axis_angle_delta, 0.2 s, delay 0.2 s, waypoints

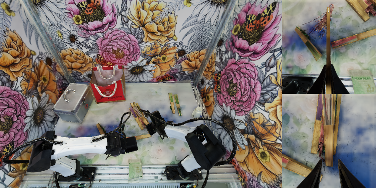R 281 -126 36, 46 30 -84, 54 -84 0, 40. L 139 76 106, 44 12 -89, -14 -97 -20, 11. Camera -134 -59 878, 65 -1 -76, -1 -100 0

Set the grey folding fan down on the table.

right position: -0.1 0.0 -0.3; rotation: -0.05 0.12 0.99 0.8; gripper: 3.5
left position: 0.6 -1.6 -0.2; rotation: 0.35 -0.13 -0.93 15.7; gripper: 0.5
